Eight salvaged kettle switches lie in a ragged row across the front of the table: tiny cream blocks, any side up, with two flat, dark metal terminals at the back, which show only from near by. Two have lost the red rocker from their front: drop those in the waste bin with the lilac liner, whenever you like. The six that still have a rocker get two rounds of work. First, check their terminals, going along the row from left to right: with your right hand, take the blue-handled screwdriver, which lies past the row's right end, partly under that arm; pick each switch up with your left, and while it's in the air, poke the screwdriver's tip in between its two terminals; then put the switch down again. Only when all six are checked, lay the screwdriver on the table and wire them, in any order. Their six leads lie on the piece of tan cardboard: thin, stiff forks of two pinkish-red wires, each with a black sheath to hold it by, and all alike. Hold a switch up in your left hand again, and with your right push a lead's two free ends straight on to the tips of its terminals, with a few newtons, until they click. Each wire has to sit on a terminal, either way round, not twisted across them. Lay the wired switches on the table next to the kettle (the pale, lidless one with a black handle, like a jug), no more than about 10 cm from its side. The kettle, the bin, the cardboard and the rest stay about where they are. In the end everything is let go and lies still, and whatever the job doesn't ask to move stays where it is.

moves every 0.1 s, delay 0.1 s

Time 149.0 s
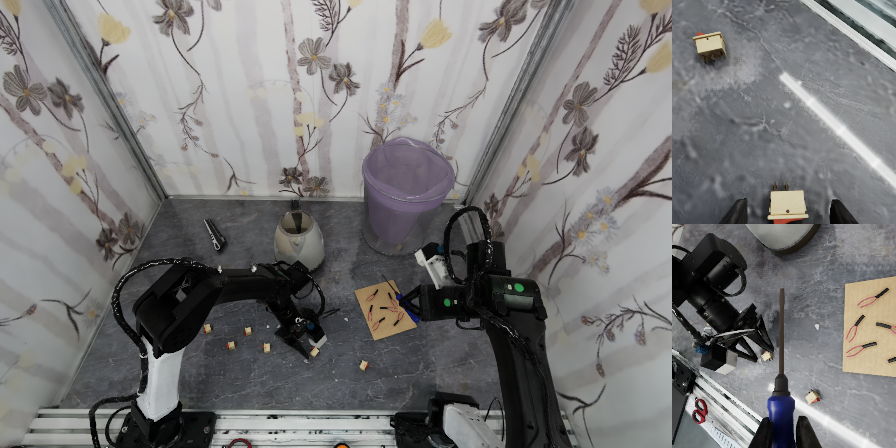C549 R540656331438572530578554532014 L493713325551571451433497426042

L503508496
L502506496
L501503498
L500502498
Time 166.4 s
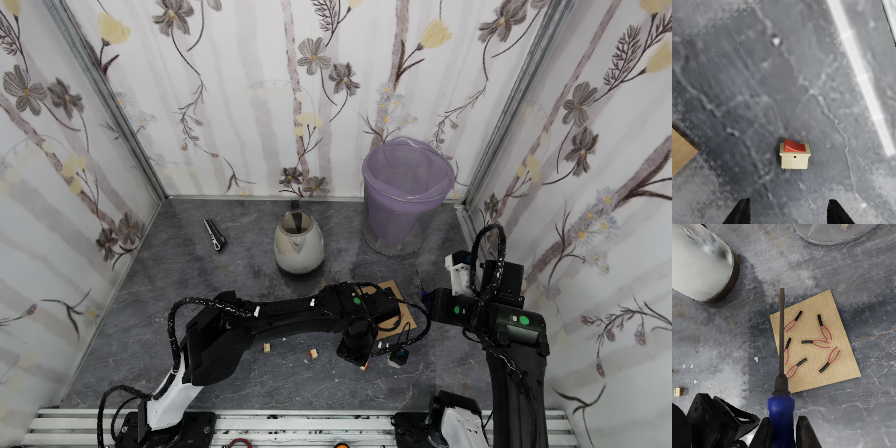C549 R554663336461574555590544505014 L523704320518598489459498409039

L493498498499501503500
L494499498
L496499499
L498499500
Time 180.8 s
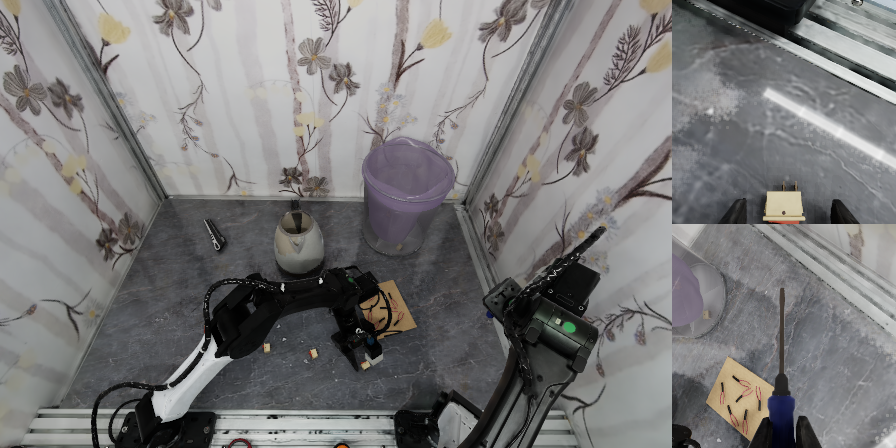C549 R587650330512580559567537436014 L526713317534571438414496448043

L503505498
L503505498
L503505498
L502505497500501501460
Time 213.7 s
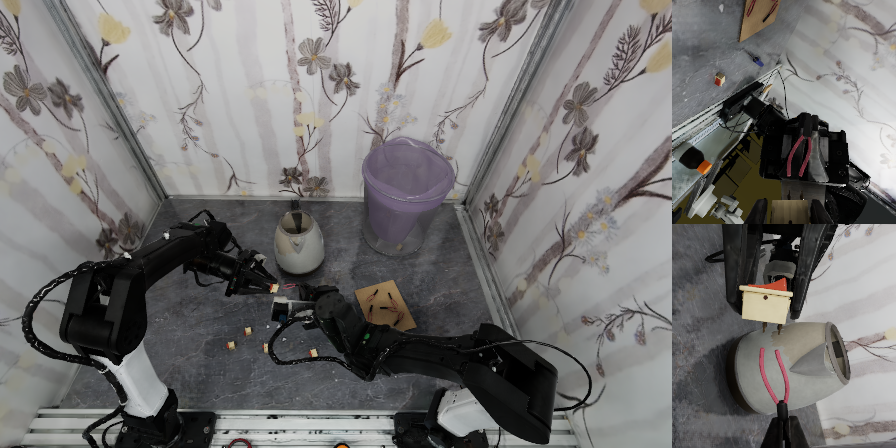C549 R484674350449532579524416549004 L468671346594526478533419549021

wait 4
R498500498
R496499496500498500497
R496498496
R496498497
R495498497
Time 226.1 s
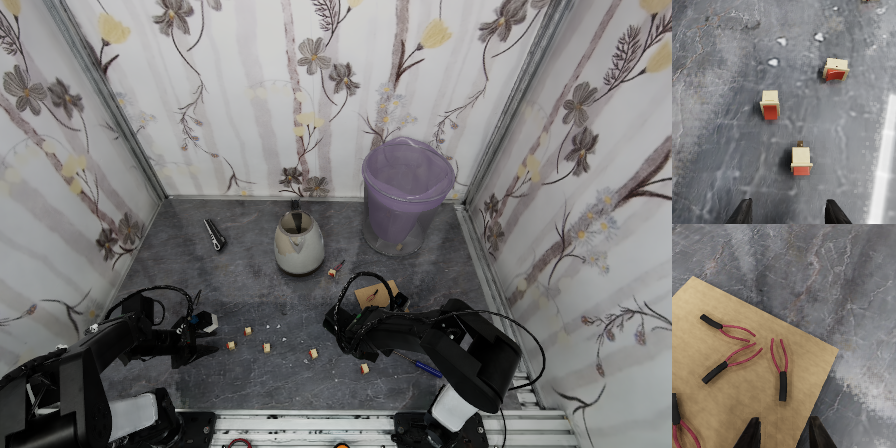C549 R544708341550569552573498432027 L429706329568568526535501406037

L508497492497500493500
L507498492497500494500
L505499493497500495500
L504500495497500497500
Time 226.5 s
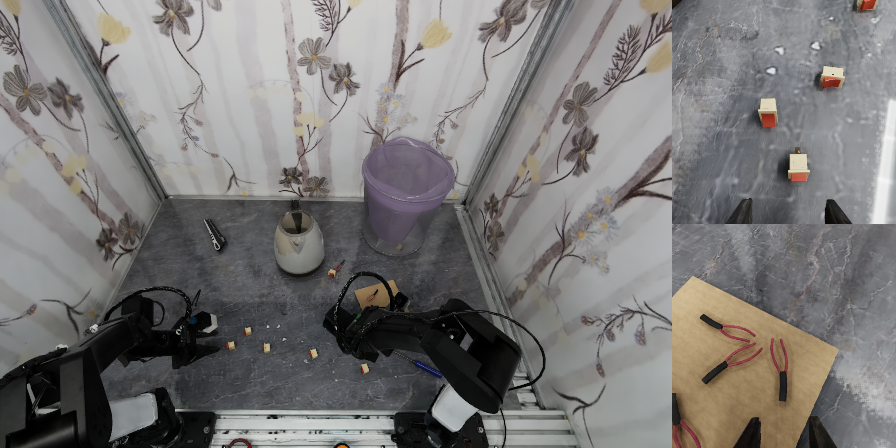C549 R544708341550569552573498432026 L430705328571565526534500406037

L502500496498500498500
L501500498
hold
hold
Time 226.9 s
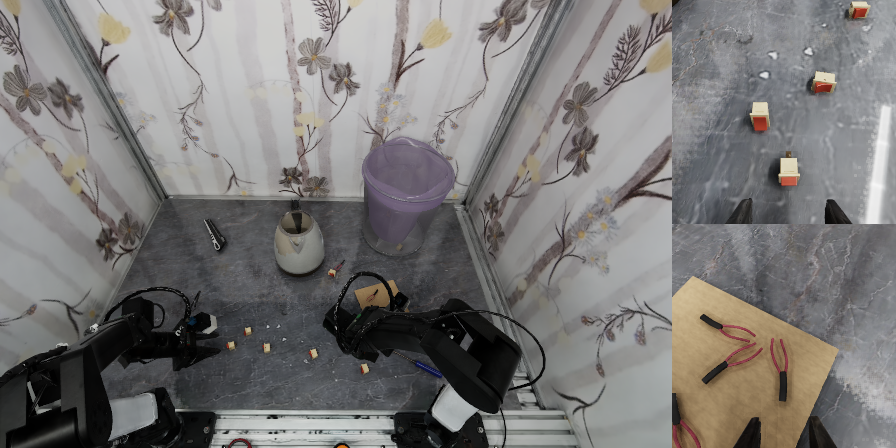C549 R544708341550569552573498432026 L431705327573564525534497406037

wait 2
R505507504 L505508502
R508512507500501500500 L510515503
R508513508 L510516504500501501500
R505513510 L508513509
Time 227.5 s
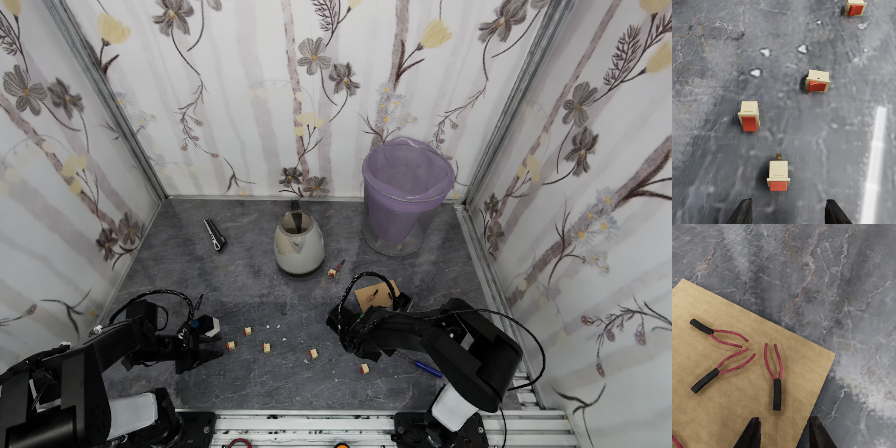C549 R546709343551569551571499430026 L434709325574564521533493406037

R503514509 L504510514503499502500
R504515508 L504509513503499502500
R503513508 L504508511503498502500
R502512507500499500500 L503507511503499502500
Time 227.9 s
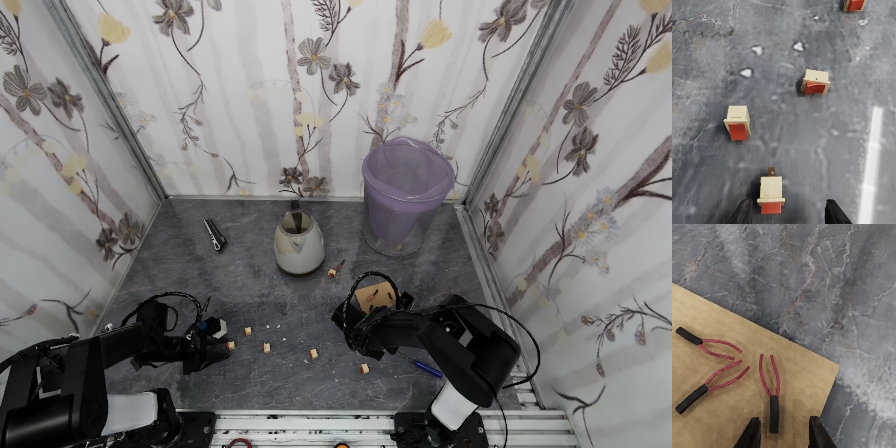C549 R548713344551569551571498430026 L436711326574564521533494406037

R500509505 L501505509503499502500
R500509505 L501505510503499503500
R501510505 L502506509503499503500
R503511505 L503507508502499503500
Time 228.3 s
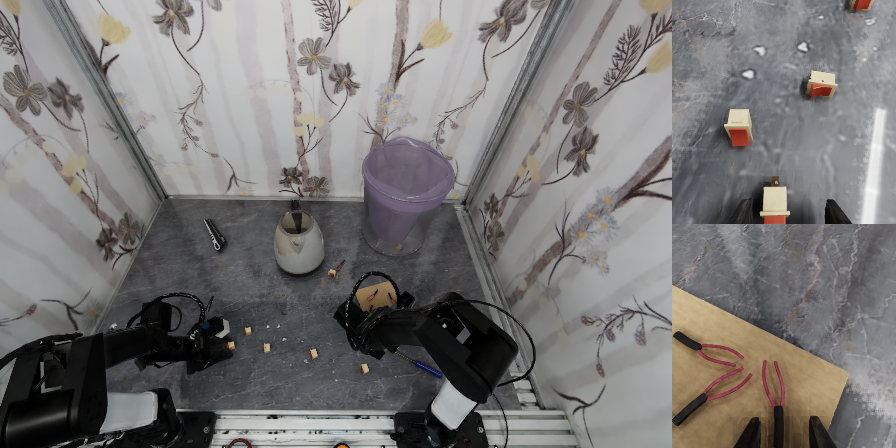C549 R549714346551569551571500430026 L437713327574563522533494406037

R502509503 L501506508502499503500
R500507502 L498503509502499503500
R499505501 L497502508502499503500
R499505501 L497502507502499503500
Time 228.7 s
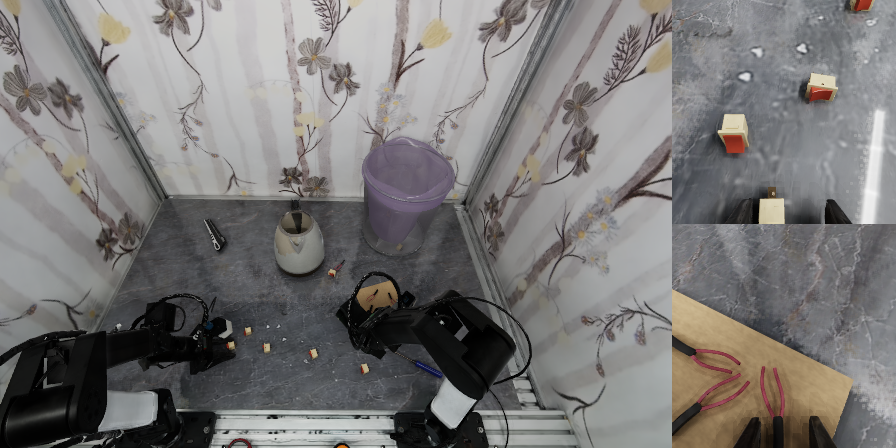C549 R550715347551569552572500430026 L438714327574563522533493406037

R500505500 L497502508503499503500
R500505500 L497502507502499503500
R500504500499500499474 L498502504502500503463
R500504500499500499474 L498501502501500502463
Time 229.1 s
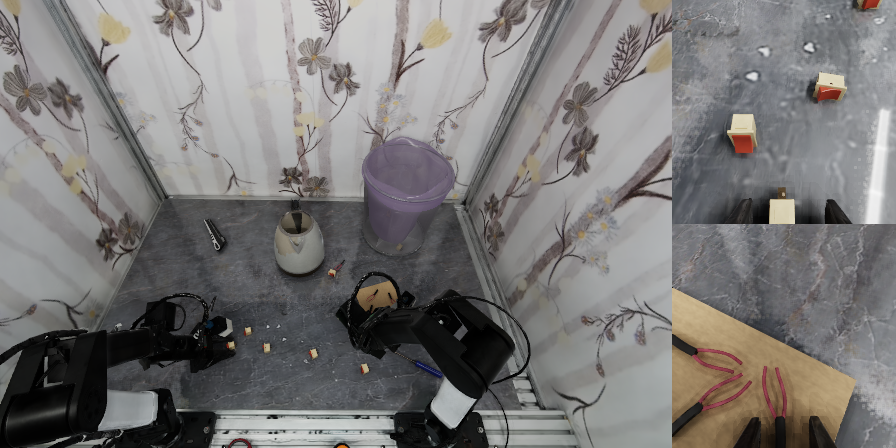C549 R549715347550569553572501430009 L437714329573564524534496406015

R501504498498500499491 L499500501500500501485
R501504497497500499500 L499501501500500502487
R501504496497500499500 L499501501500500502487
R501504496497500499500 L499501501500500501487
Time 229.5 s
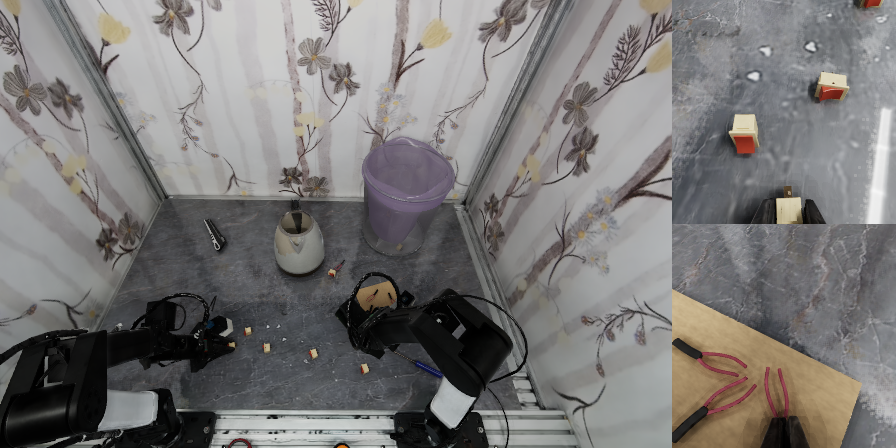C549 R549715348551568553572500430005 L438714329573564524534496406014

R501504496497500500497
R500504496497500500497 L498501500
R500504496496500500497
R500504496497500500497
R500503496497500500497
R500504496497500500497
R500504496497500500497
R500503496497500500497
R499490496497500500497 L500490500
R497476495497499500497 L500480500
R489462492493491499497 L507463500497502499490
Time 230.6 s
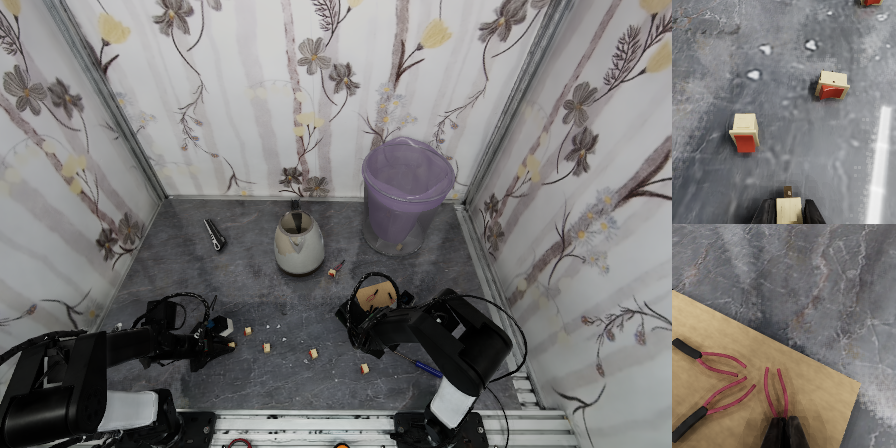C549 R550715347552569551572498430005 L437713329571566523534496406014

R480450491492483499497 L515450500494504495490
R472452487488469496497 L528448496485511490490
R469460483485458492497 L536453491475516486490
R468468480485451489497 L545458487468520484490
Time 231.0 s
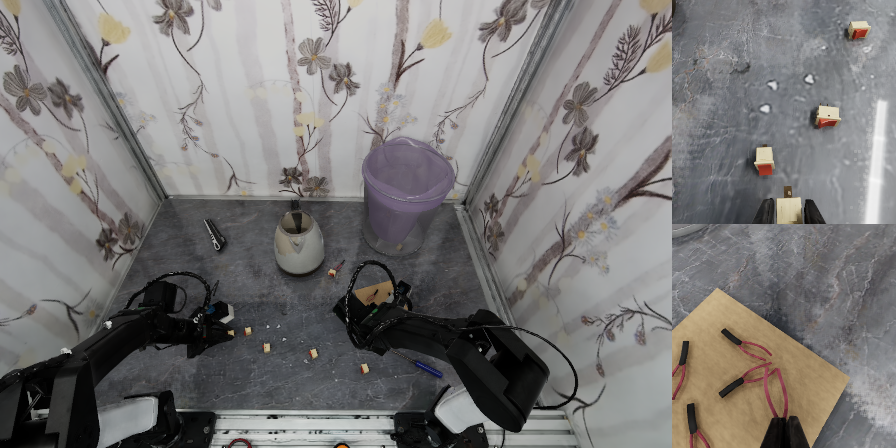C549 R542701344539573557586494449004 L441699332573568512525491403014

R466473480486447487497 L549458484466522482490
R465477479490444485497 L553456483466522482490
R465480479493443485497 L554453484465520482490
R463481479497442485497 L555454484463518484490
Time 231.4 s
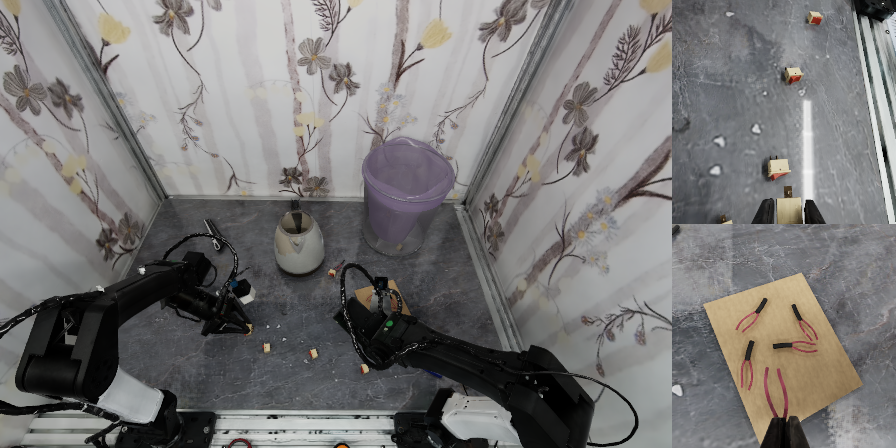C549 R533693338515576563598480501004 L456692332575559472498460408014

R460479480501442486497 L555453483462515486490
R456477482506442487497 L551458483470508488490
R454476483510442488497 L546463483478502490490
R453474483515443489497 L530470487485496492490
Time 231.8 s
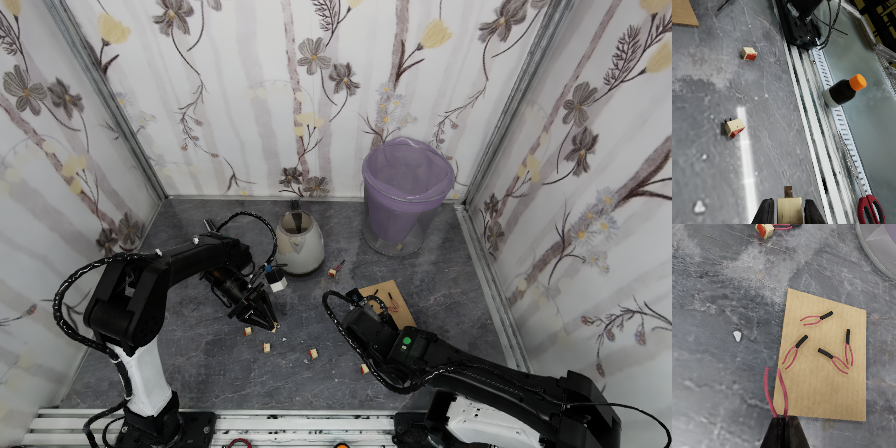C549 R524689332490576564579466552004 L472685328571544445479439424014

R452472483519443491497 L519477495488494494490
R450470484523445492497 L511481500491493494490
R448468485526446493497 L508482502493494494490
R445466486530448495497 L508483502494494494490
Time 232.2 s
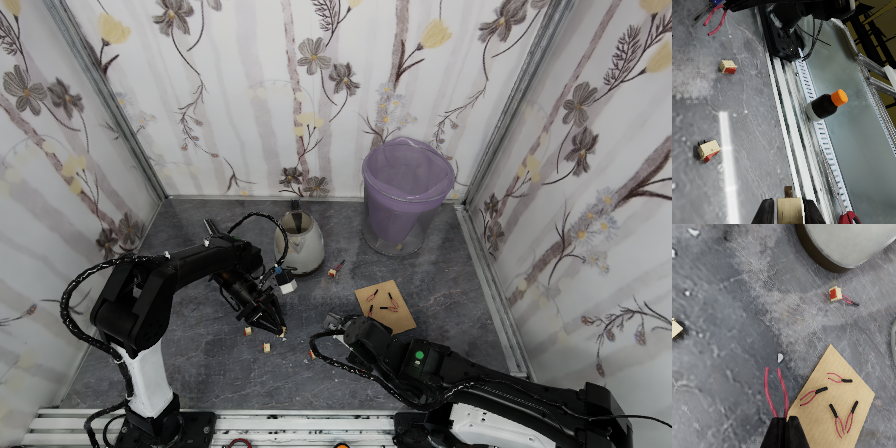C549 R512685326463569562529446579004 L475683326571541443479435427014

R443464486533450496497 L508483502494495494490
R444465491526464501497 L507485501495495494490
R444466495518477505497 L505487501497496495490
R458469499511488509497 L504491500498498496490
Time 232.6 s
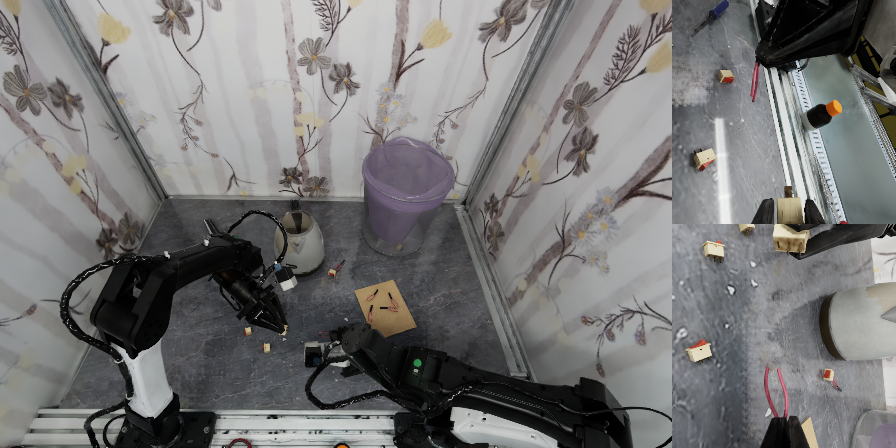C549 R500684323448563558496431572004 L477681327574536444480432429014

R469467501508494511497 L502494500499499497490
R479463502506497514497 L501496500
R482462502506498514497
R484464502505498513497
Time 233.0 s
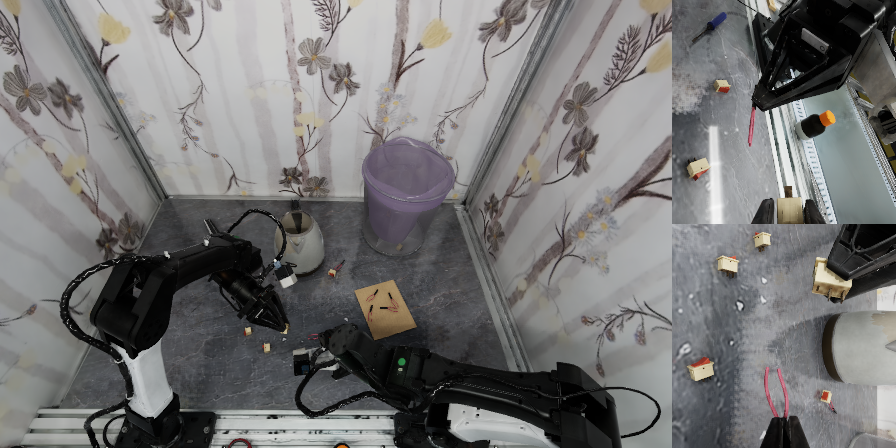C549 R497685323447563557493430571004 L477679326576534444479431431014

R484465501504499513497
R486470501504499512497
R491481500502499508497
R496493501500500504497
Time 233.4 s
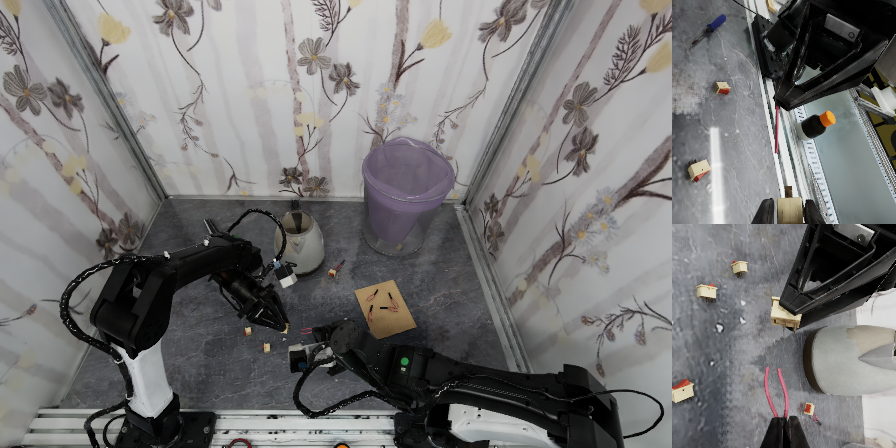C549 R494677323440555559500426568004 L477679327576534444479432430014

hold
hold
hold
hold
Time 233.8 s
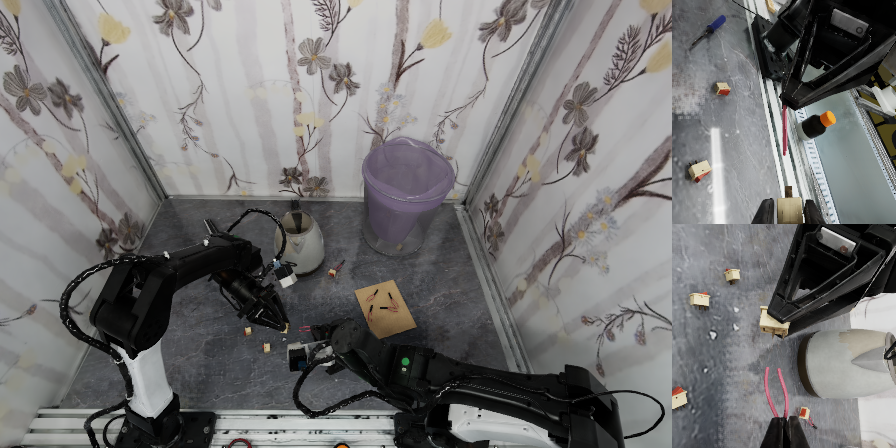C549 R493676324440554559500426567004 L477679327576534444478432430014

hold
R498501500
R495501501500500498497
R493501501
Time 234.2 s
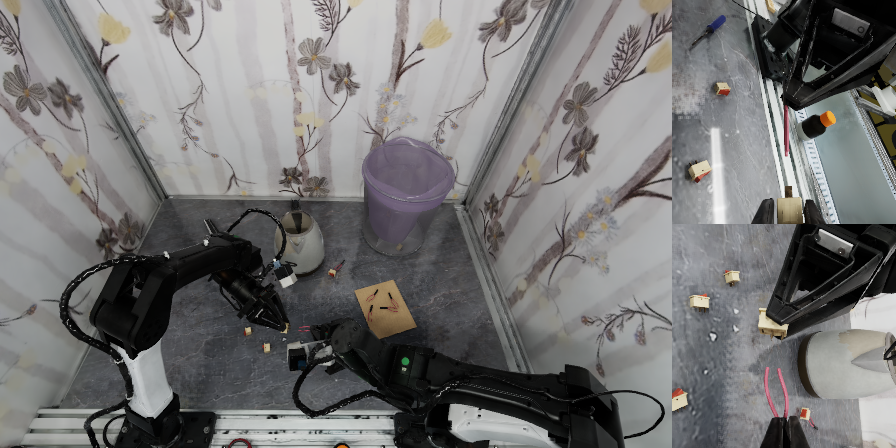C549 R493675324440554559501427568004 L477679327576534444478432430014

R492502502
R495502500
R497502500
hold
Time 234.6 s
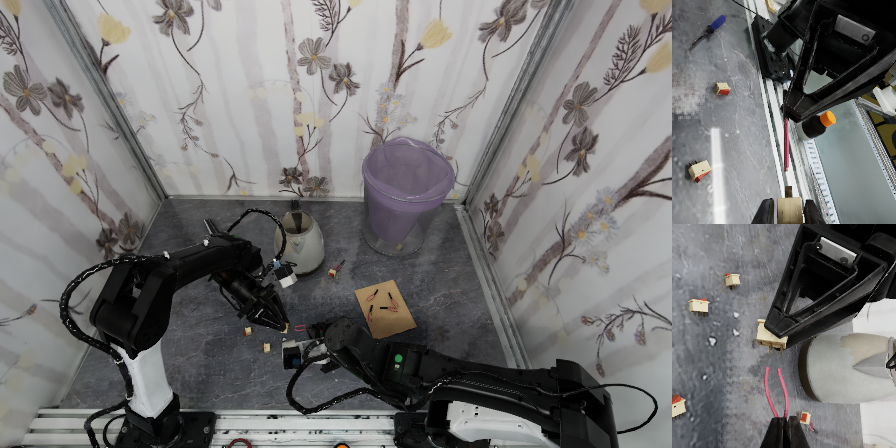C549 R491676324440555558500427568004 L477679327576534444478432430014

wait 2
R499501500500500499497
R498501500
R498500501
R498500500
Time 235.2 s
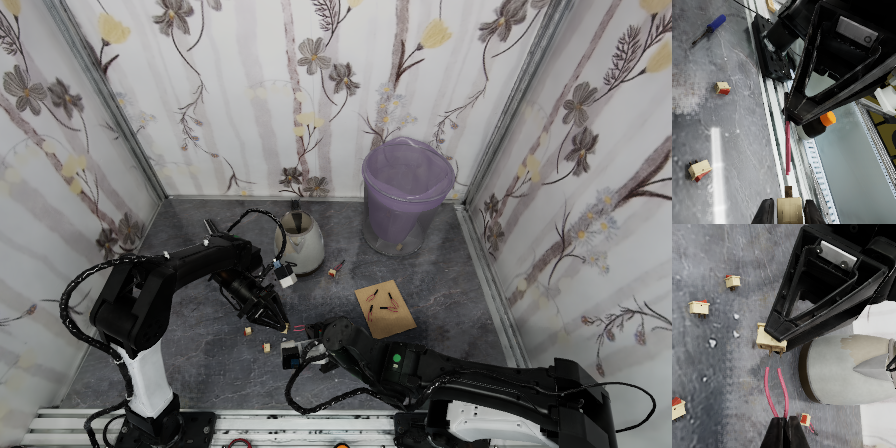C549 R490676324440555558499427568004 L477679327575534444478432430014

R497500501500500499497
R496500501
R495501501499500498497
R495500501
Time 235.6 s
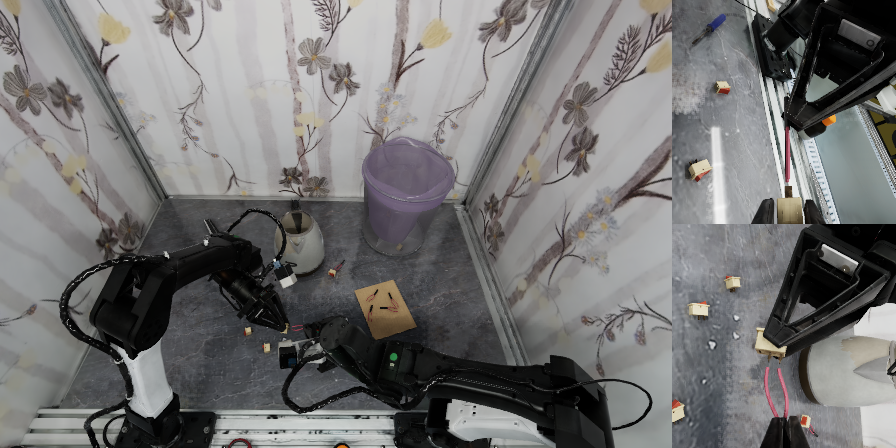C549 R489676324441556558499427568004 L477679327575534444478432430014

R495499501
R495499501
R496499500
R497498500
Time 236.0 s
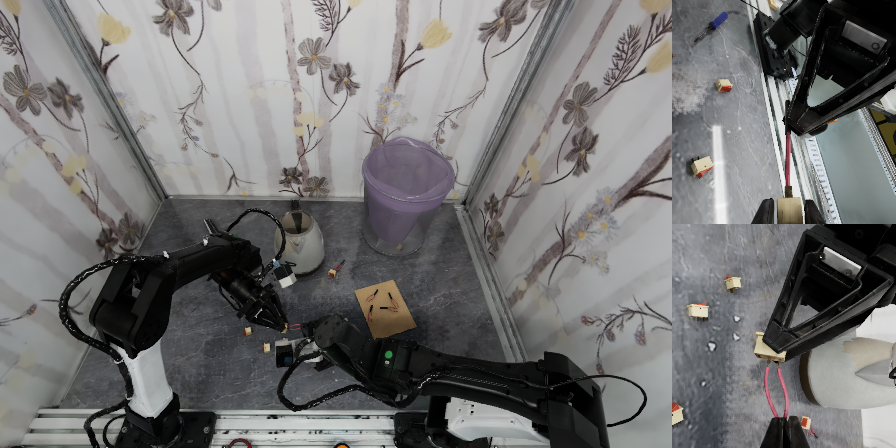C549 R487676325442557558498427569004 L476680327575535444479433429014

R498498499
R498498499
R498498499
R498498499
R498498499
R498498499
R498498499
R498498499
R499498500
R499498500
hold
R499499500
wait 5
R499499500500499500533
R499499500500499500533
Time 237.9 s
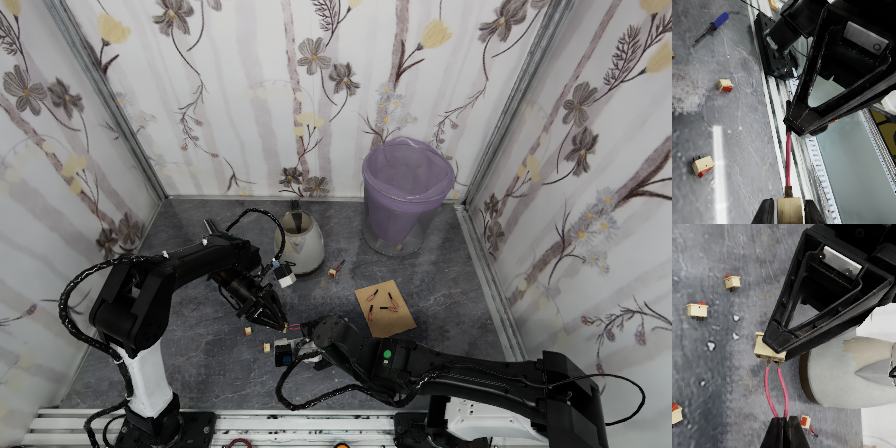C549 R487676325442557558498427569014 L477679327576534445479432429014

R500500500500499500522
R504505500 L496503501
R506508501500501496500 L495504501
R506508501500501496500 L496504501
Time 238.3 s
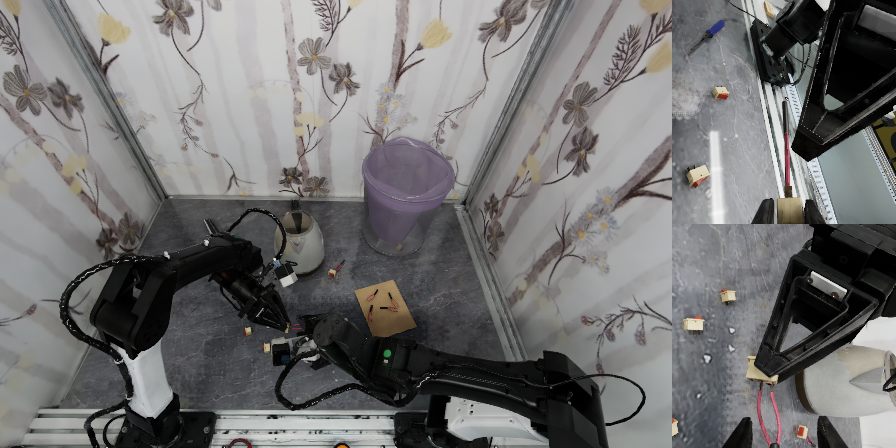C549 R486674325439555557499427569036 L478678327576533444478432430014

R510506498500501496500 L496504500
R513504495500501496500 L497504500
R519501491500501496500 L497504500
R524499488500501496500 L497503500
R532505494495505496500 L489506511505499500490
R539514501491509495500 L482508523509498499490
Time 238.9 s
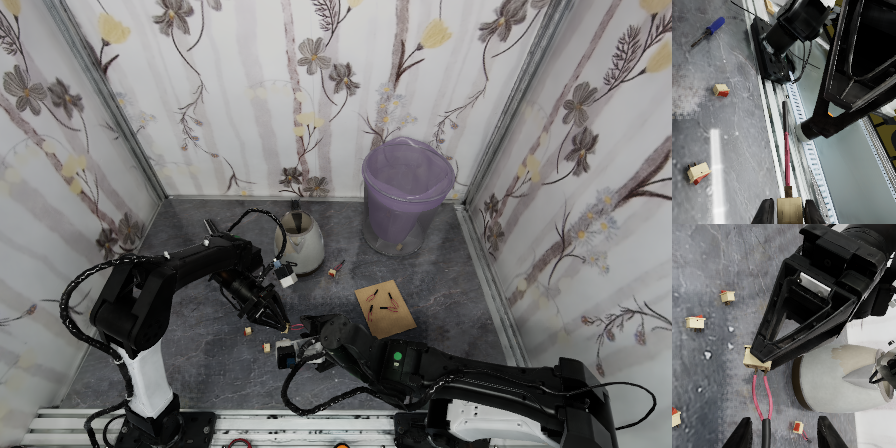C549 R490669322438553558501427568036 L476679328576535446479434428014

R544527513478520494500 L479514543519498495490
R546537521467530494500 L482520557528501493490
R544541524460537496490 L487528564533504492490
R539536523458542499490 L489532567537507492490
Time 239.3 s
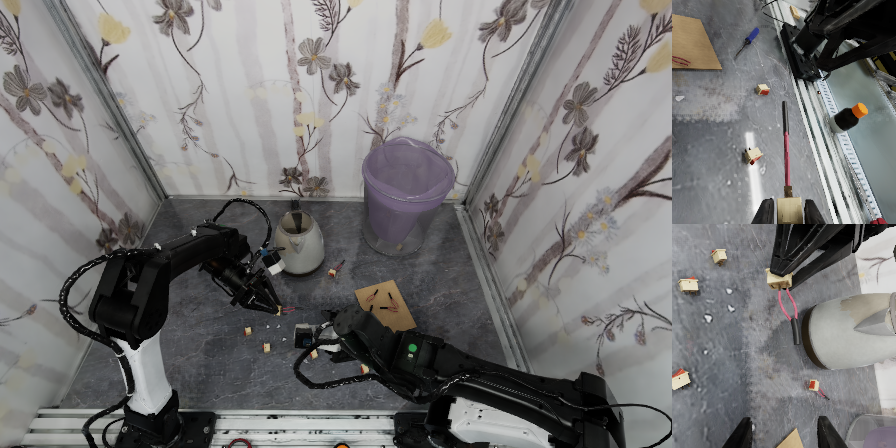C549 R502675330455568558518443580032 L470682343580541456478452415014

R538534520458545501494 L491536567539509493490
R537534518459547502500 L491539567541510494490
R537534516460549503500 L493543551530508496490
R537533514461550503500 L496545535519506498490
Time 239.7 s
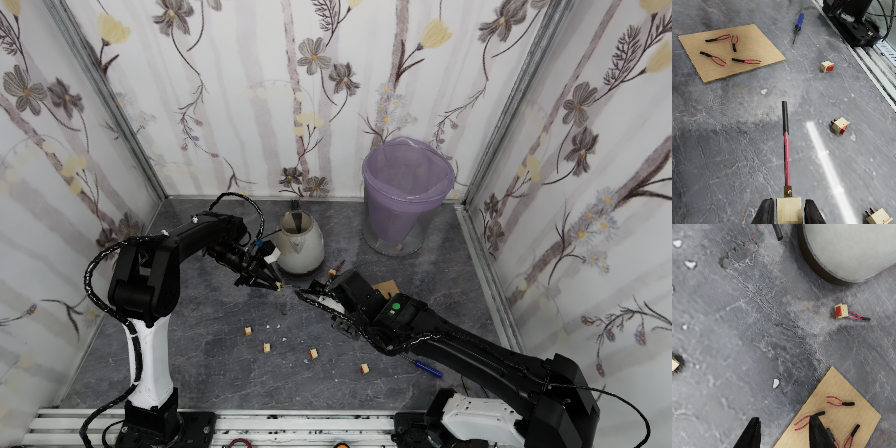C549 R512684342480588543563478575026 L467692364580551469470489405014

R536531513462552503500 L498534519509504499490
R535530511463553502500 L500521510505503500490
R534529509464554501500 L501522507504502499490
R533529507464555501500 L501530506503501499490
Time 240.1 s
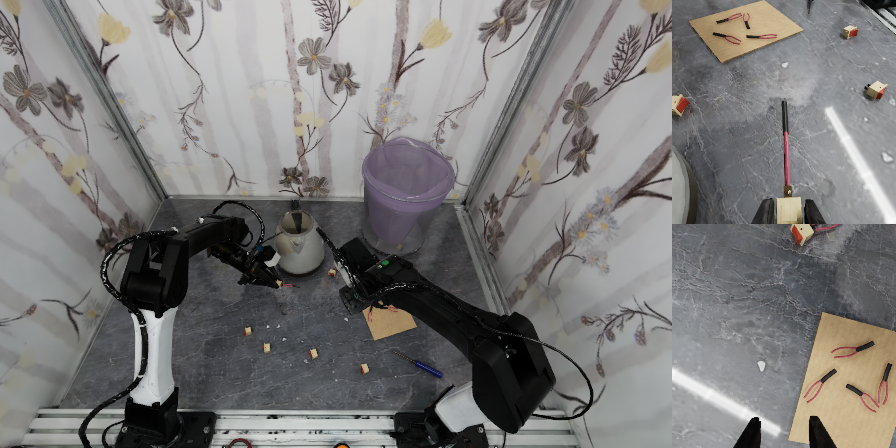C549 R520690351492597523591498541026 L467698367579552469467494406014

R533529505464555499500 L501540504
R533529503463556498500 L500546501
R528529497468546497500 L500541498
R524529492473536497500 L500534498
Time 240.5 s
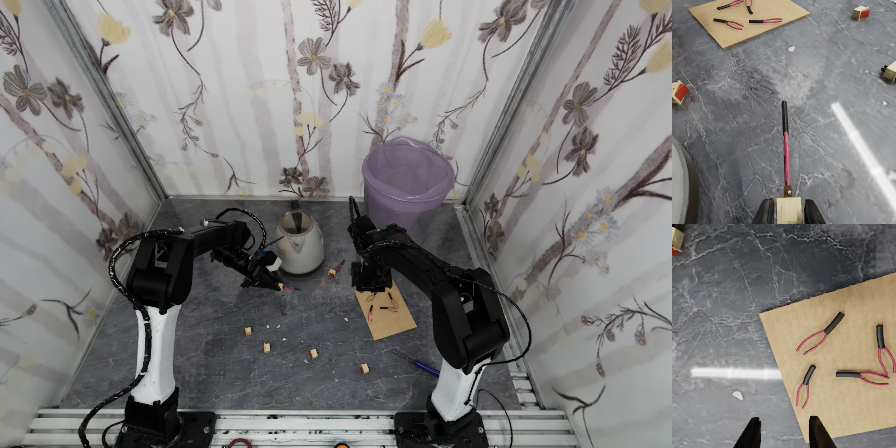C549 R528699362495600499599504487026 L467707368579553470467496406014

R516519482480522497500 L500523498
R510510480485512498500 L500517498
R507503480489506498500 L500514496
R506501482490503498500 L500514495497500500490
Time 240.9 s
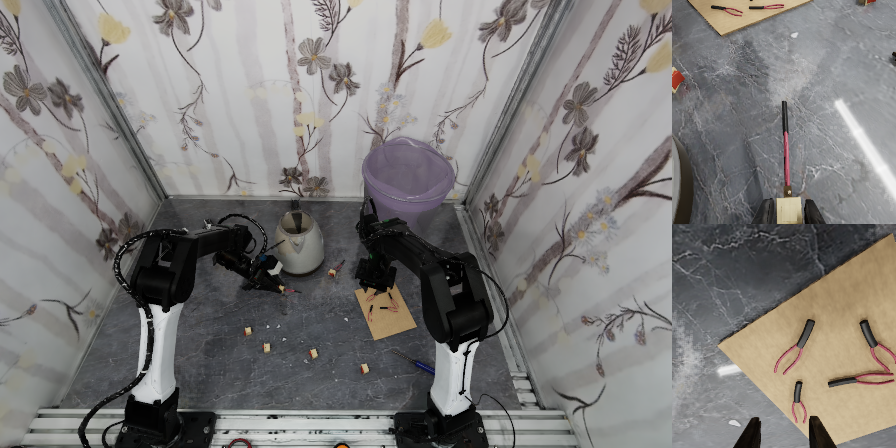C549 R530704362494599491596503471026 L467710369580553471467498406014

R507502482490502497500 L499514495497500500490
R507502482490502497500 L499514494496500500490
R507503483491502497500 L499512495496500500490
R506503486493501498500 L500507497
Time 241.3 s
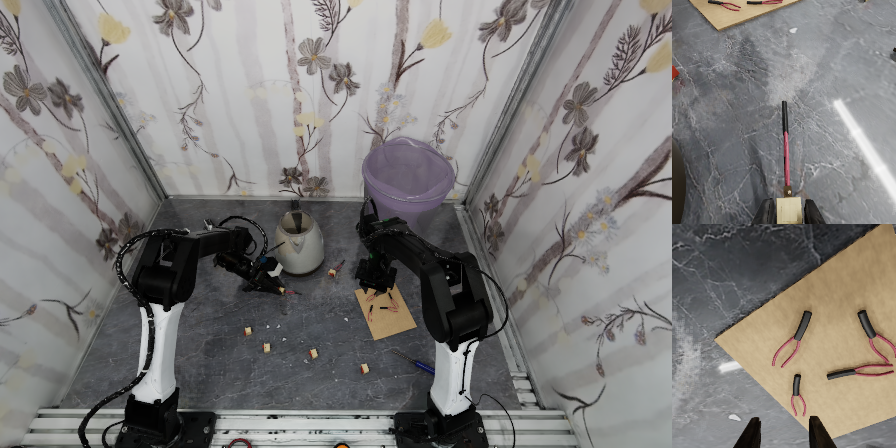C549 R530704360495599486595500469026 L467713368579552469467495406014

R504501491495501499500
R503501494
R501501497
hold
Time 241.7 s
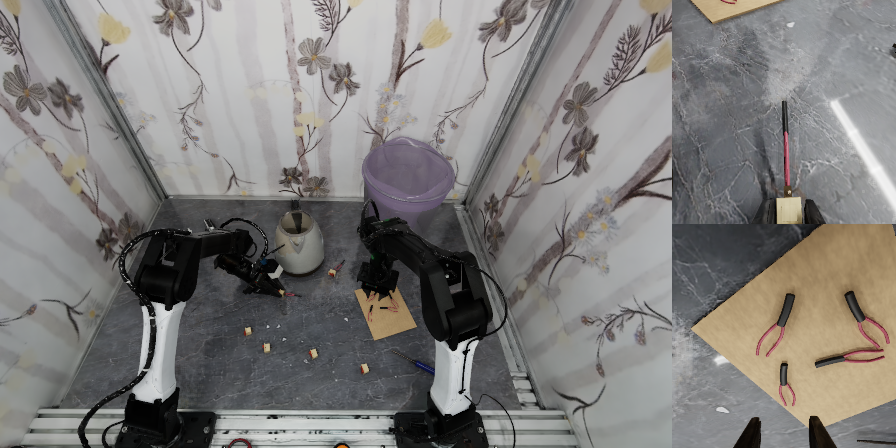C549 R531704358496598483595498468026 L467714368579552469467495406014

hold
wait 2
L500499500500500500517
L500499500500500500517
L500499500500500500514
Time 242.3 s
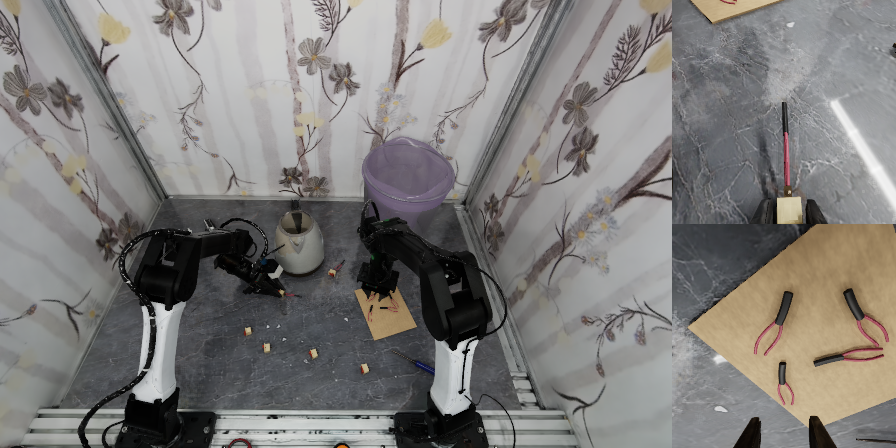C549 R531704358496598482595498468026 L467714368579552469467495406030

hold
hold
hold
L495486501
L491474501
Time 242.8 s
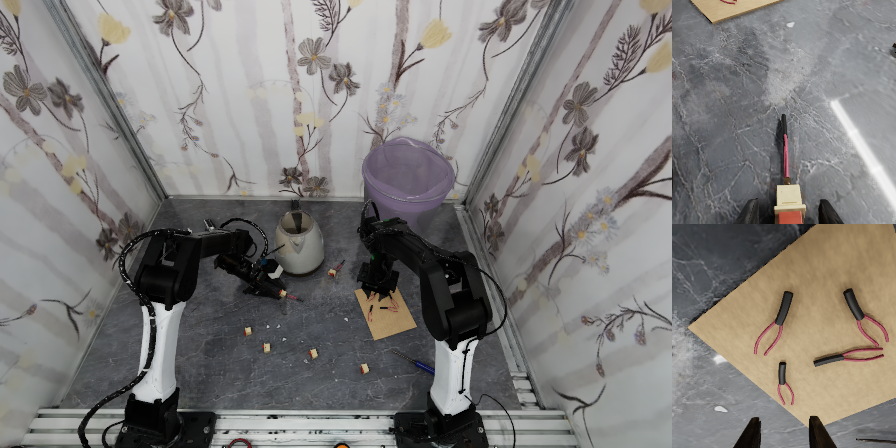C549 R531704358496598482595498468026 L466713367579552468467494406030

L483462495501495502500
L479452491503491504500
L477452482504487507506
L477461478504484509506
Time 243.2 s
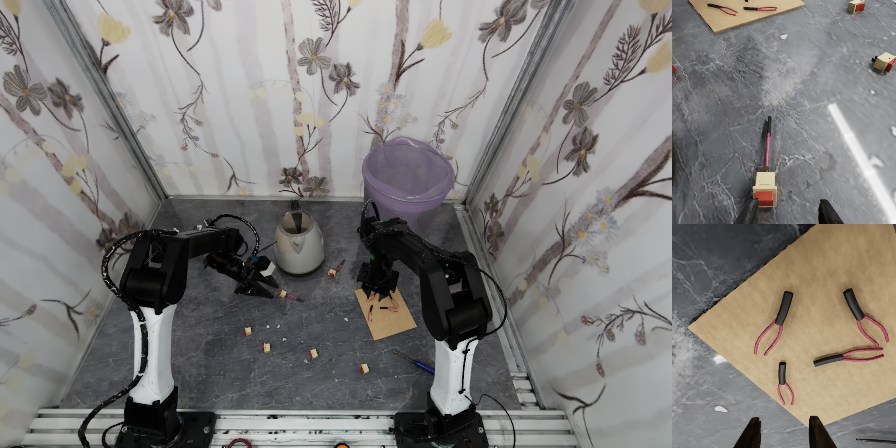C549 R531704358496598482595498468026 L460702363581553474474494404032

L477477475502482509500
L476487476502480509500
L475492478503478509500
L475495480504477509500
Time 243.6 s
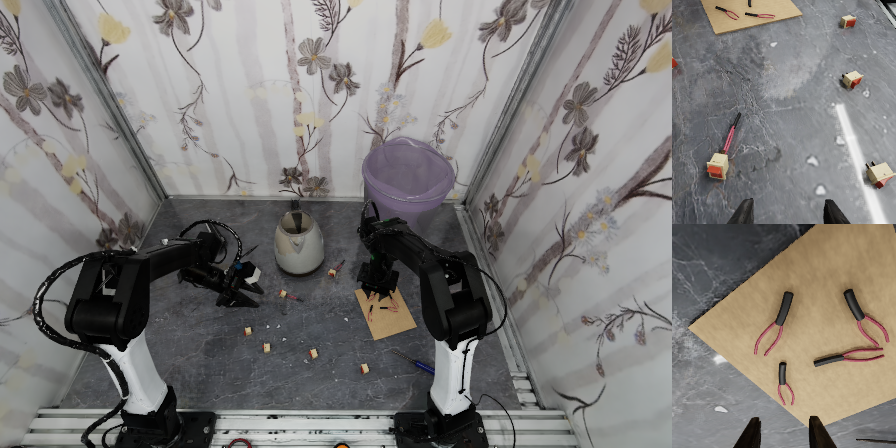C549 R531704358496598482595498468026 L453696351580558488492491401035

L475499481505475508500
L475503482505474507500
L475510483505473506500
L475513486505472505500
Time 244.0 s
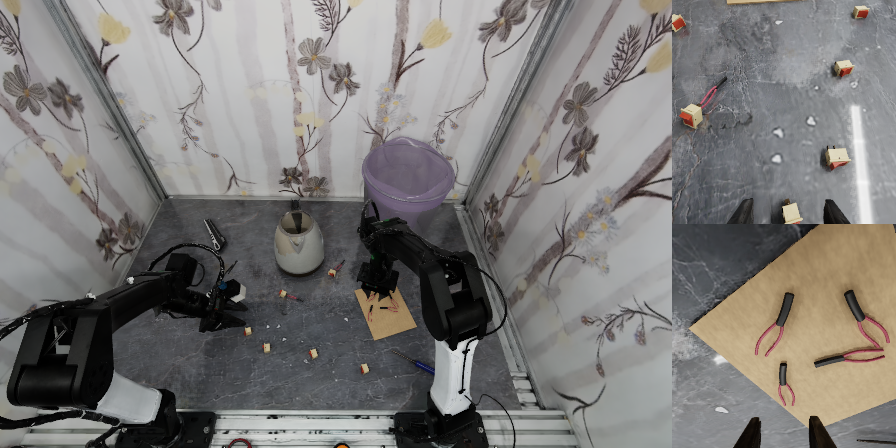C549 R531704358496598482595498468026 L445697338578563508517491402035

L480522494505479504500
L484527502504487504500
L490519511505493503500
L493509514506496503500
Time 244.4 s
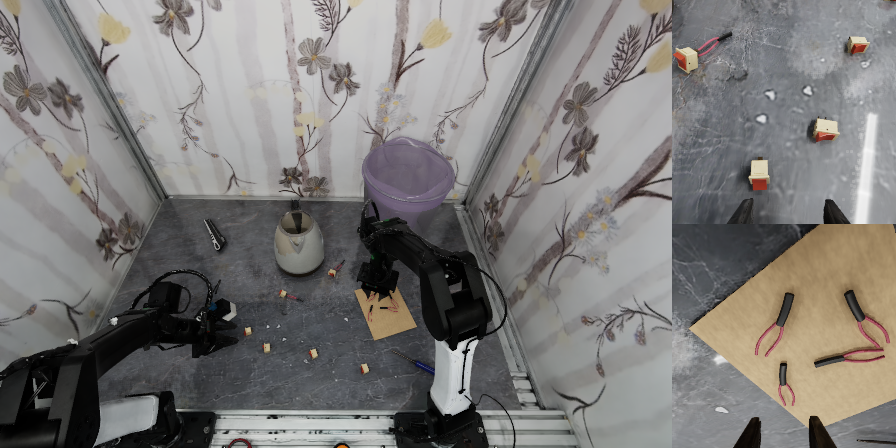C549 R531704358496598482595498468026 L441705332574564519532490406035

L495501515507498503500
L495499513506498503500
L496500511504498503500
L496500510504498503500
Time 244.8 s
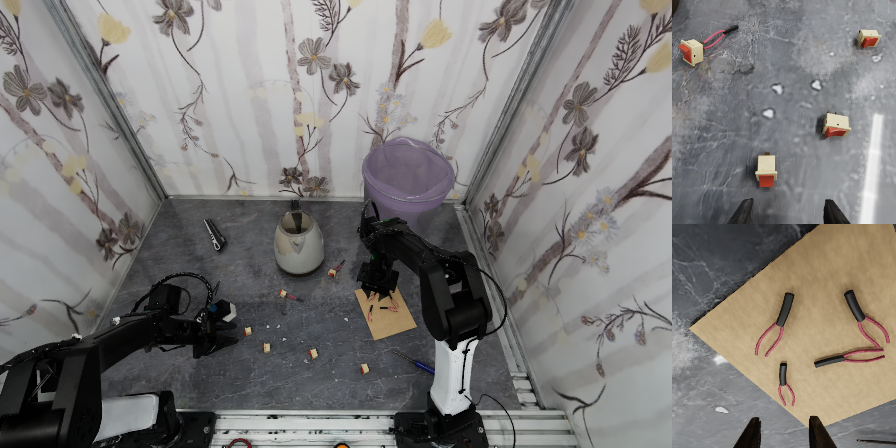C549 R531704358496598482595498468026 L440705334574564521533493406035

L497500508503499503500
L498500506502499502500
L498499504
L499499502
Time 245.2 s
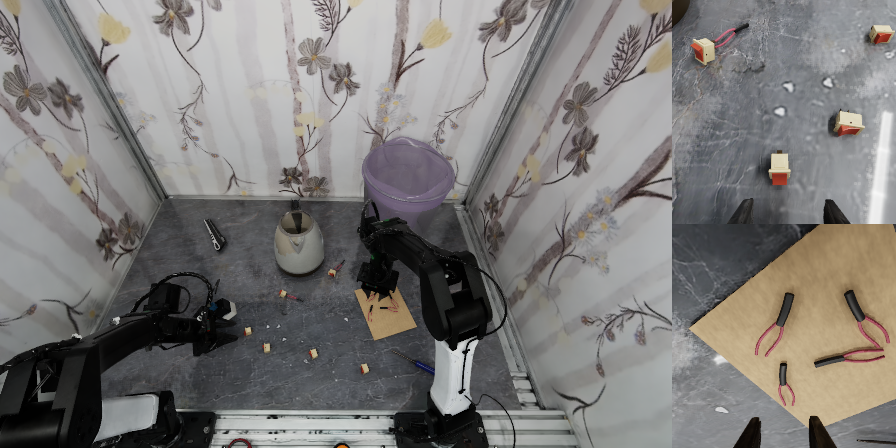C549 R531704358496598482595498468026 L439705336572565524535496406035

hold
hold
L500498501
hold
L500498501
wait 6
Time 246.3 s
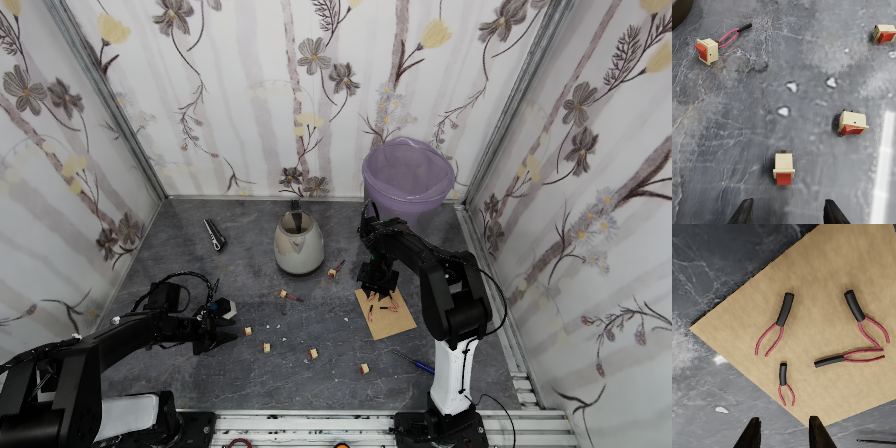C549 R531704358496598482595498468026 L439705336572565524535496406035

hold
R499511497 L506507503
R498519495 L511513506
R498520494 L511514506
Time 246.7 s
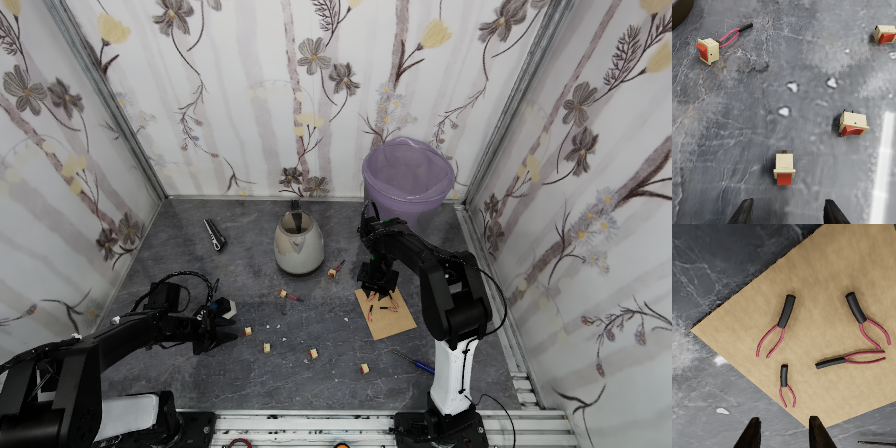C549 R531705358496598483595499468026 L440706337572565524535496406035

R498521495 L511516505
R497518498 L509515503
R497518497 L509516501
R498516496 L508515500
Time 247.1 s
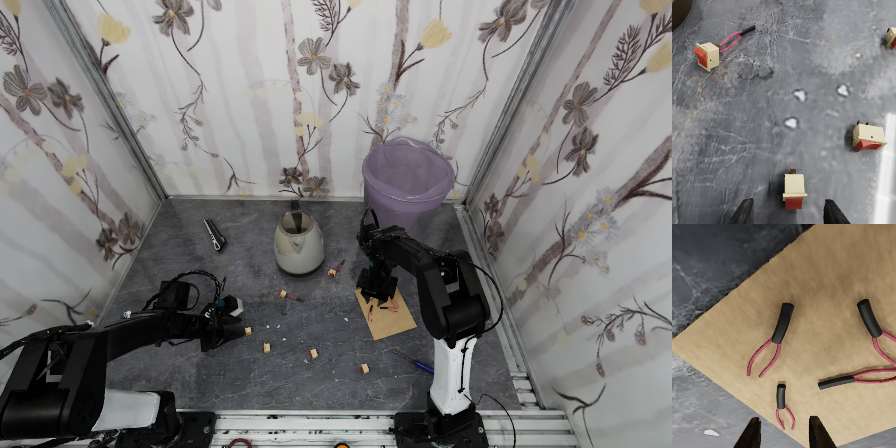C549 R531711357496598482595498468026 L443709339572565524535496406035

R498514496 L506514499
R498510497 L505512498
R498510497 L505512497
R498511496 L506512497
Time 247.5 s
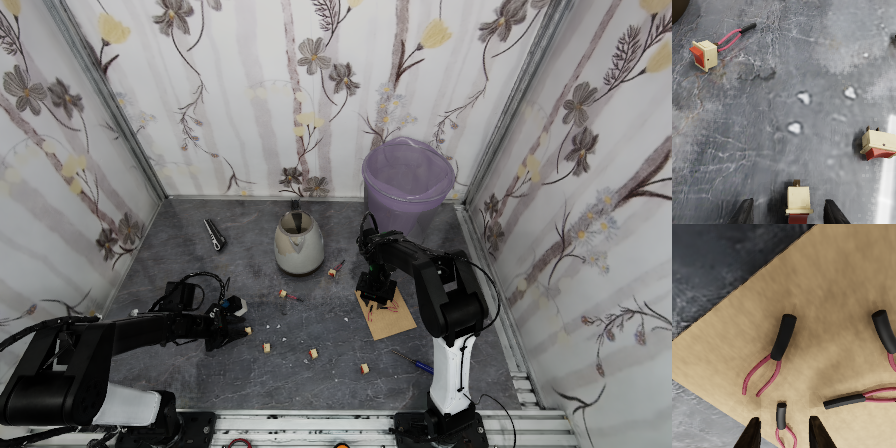C549 R531714357496598483595499468026 L444710340572565525535497406035

R498512495 L507513496
R498510495 L505512496
R499507496 L503509496
R499504496 L502508496
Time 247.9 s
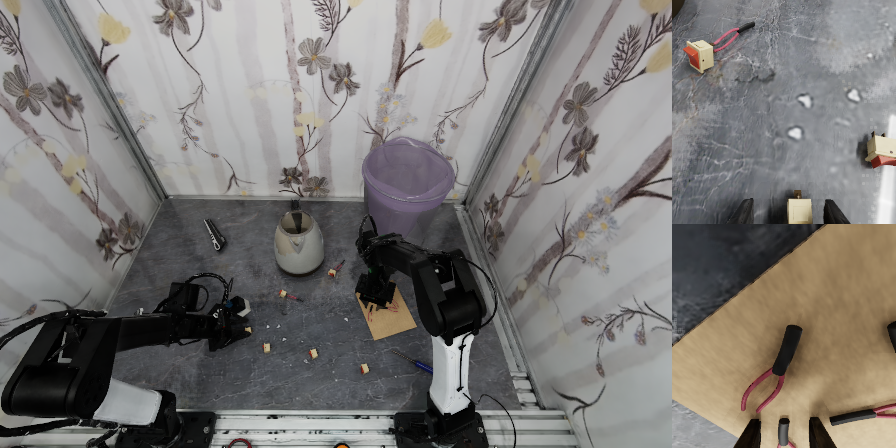C549 R531716357496598483595499468026 L446712341572565525535496407035

R499504495 L502507494
R499504495 L502508494
R499504495 L502508493
R499504495 L501506494
